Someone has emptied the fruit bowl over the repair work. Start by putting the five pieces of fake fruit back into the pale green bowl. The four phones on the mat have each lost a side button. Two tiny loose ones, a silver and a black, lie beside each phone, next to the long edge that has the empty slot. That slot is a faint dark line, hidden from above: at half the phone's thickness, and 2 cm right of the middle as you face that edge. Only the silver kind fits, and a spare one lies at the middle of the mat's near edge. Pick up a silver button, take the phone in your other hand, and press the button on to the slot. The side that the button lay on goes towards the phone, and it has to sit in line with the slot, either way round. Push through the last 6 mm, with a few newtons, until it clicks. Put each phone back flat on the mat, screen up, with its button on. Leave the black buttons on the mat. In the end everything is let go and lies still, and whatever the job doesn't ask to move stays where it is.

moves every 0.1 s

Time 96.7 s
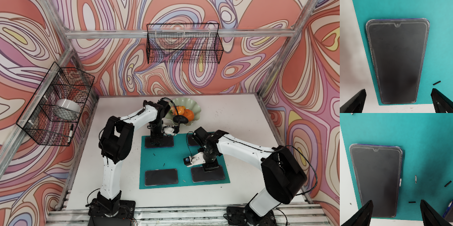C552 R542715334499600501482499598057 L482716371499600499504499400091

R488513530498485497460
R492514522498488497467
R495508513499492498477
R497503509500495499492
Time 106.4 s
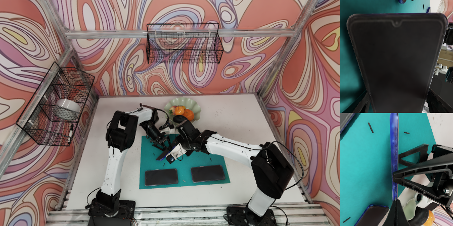C552 R508704354461584536438446557001 L497715353561555443542417464076

R498505501
R499505501
R499505500
R499504499
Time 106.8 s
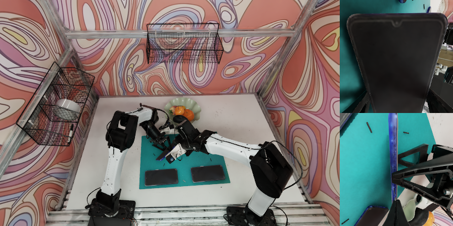C552 R507704354460584537438446557001 L497715353561556443542417464076

R500503499
R501503498
R502503499
R502503499
R502503499
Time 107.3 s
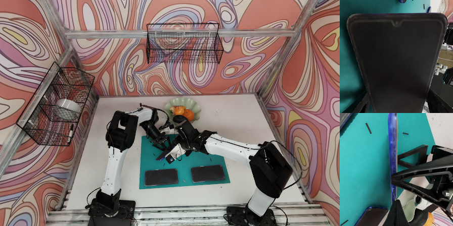C552 R507704354460584537438446556001 L497715353561556443542417464076

R502502499
R501501499
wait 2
R500501500
hold
R499503501
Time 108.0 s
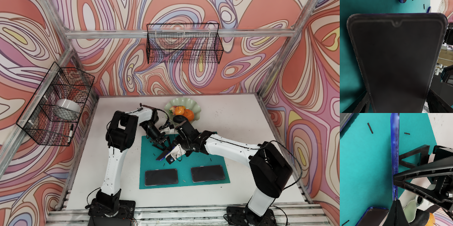C552 R507705354461584536437446557001 L497715353561556443542417464076

R498505501
R497506502
R496506503
R497509503499500500500
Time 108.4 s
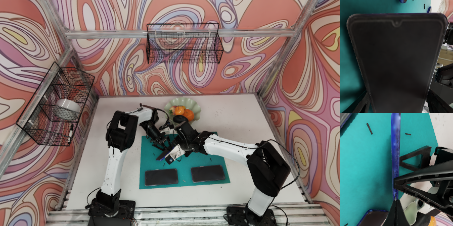C552 R506707354461584536437446556001 L497716353560556444542417463076

R499512502
R501518500497500498500 L501498499
R502525497496500496500 L501498499
R504532495495500495500
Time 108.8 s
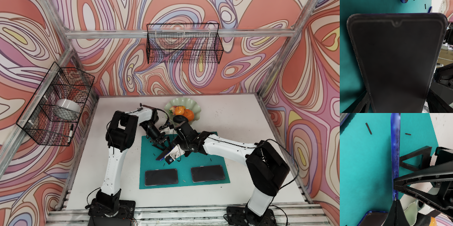C552 R506707355460584536437446556001 L496716353560556444543417463076

R506540493493500493500
R508544492492500492500
R510546489491500491500
R511544488491500491500 L501498499
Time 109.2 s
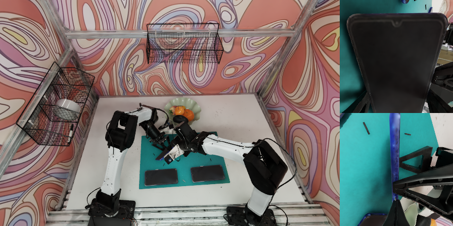C552 R505708355460584537438445556001 L496716353560557444543418463076

R511544488491500491500 L501498499
R509534491493500493500 L501498499
R506524495495500495500 L501499499
R503516498497500497500 L501498499
R501508501498500499500 L501498499
R500506501 L501499499
R500505501499500499500 L501499499
R499505501 L501499499
R499505501 L501499499
R500505501 L501499499
R500506501 L501499499
R500506501
R500506501
R500506501
R499505501
R500504500
R501502500 L500499500
R502498499499500499532
R503495498499500499532
R502492499500500500520
R501487500
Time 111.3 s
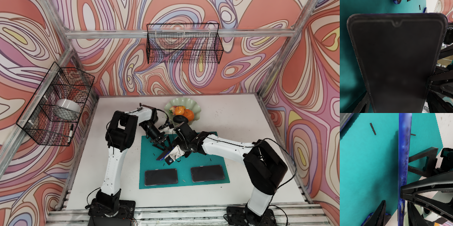C552 R506709354462585535437448557031 L497714352562553443540415464076

R502485499 L497504503501499504490
R503482498 L495505505502499504490
R503482498 L495505504502499504490
R503481498 L496505504502500503490
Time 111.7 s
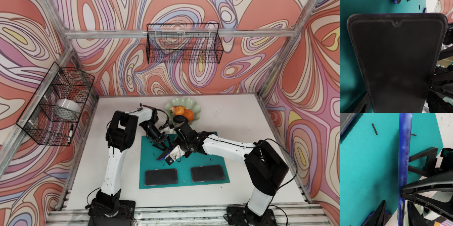C552 R507709354462586535436449557031 L497714352563553443540415465076

R502482499 L496505503503500503490
R502484499 L497504502502501503490
R502486499 L498503501
R501486500 L498501500
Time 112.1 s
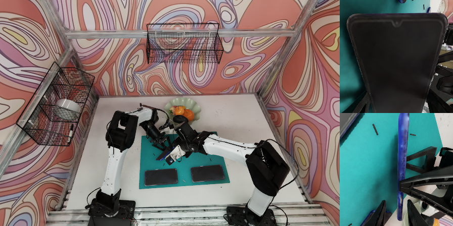C552 R507708354462586535436449557031 L497715353561556443543417464076

R501486500
R501486500
R500487500
R500492500
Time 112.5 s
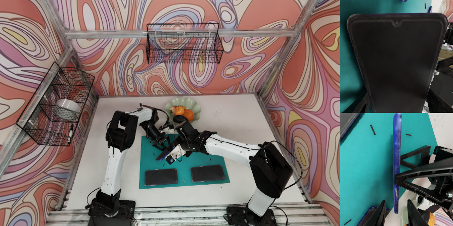C552 R507705353461585536437447557031 L496716353560556443543417464076

R500497501
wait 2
R499499501
R498499501
R499499501
R499499501
R499499502
R499499501
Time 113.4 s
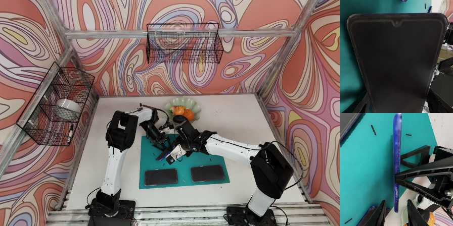C552 R508704353461585536437447557031 L496716353560556443543417464076

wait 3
R502498498
R505496496499500499500
R524494492496508500500 L500495499
R543492489493517500500 L500491498499500500490
R567494488490527501511 L498481500501501501490
